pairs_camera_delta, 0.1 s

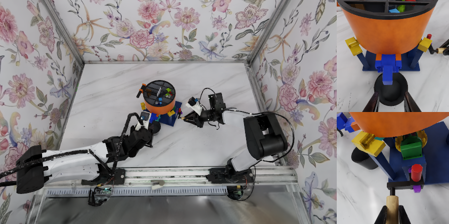R 94 36 933, -84 15 52, 32 -63 71, 14. L -92 65 840, 30 -45 84, 94 30 -17, 31. Camera 903, 0 -50 -87

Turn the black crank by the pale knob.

R: position x=+3 y=-25 z=-8 rotation rx=+3.2 ry=-1.6 rz=+0.7 grip=-14 | L: position x=+0 y=+0 z=+0 rotation rx=+0.0 ry=-0.1 rz=-0.1 grip=-1
